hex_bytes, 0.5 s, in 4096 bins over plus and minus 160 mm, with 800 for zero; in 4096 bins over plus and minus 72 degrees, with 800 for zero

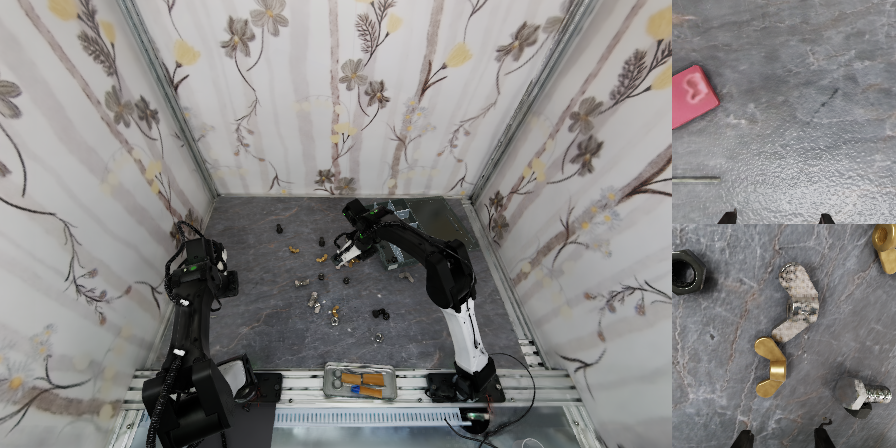R 86 807 531, -12 97 19, -57 -23 79, 26. L -308 747 366, -6 93 37, 98 -1 18, 40. Camera 884, 1 77 63, 100 -2 0

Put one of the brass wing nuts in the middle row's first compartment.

81C7E9A7587580C7FFBBA800800800800800800951
